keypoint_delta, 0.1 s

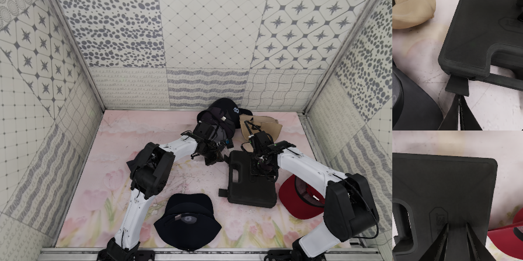R 282 803 420, 10 97 22, 99 -7 -11, 32. L 129 853 512, 67 74 4, 9 -3 -99, 2. Camera 884, 1 78 63, 100 -1 0

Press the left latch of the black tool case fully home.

R497518491488503475497505477 L523486499506493506508492497
